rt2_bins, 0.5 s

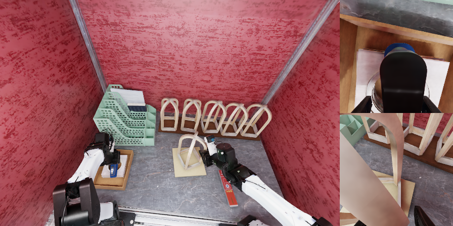R 328 -125 173, 73 39 -57, 47 -88 0, 43. L 264 390 74, 27 5 -96, 23 -97 1, 56. Camera -78 53 872, 69 4 -72, 9 -100 3

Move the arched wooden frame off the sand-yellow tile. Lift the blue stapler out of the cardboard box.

0 128 128 128 128 128 128 129 128 128 127 128 129 128 97
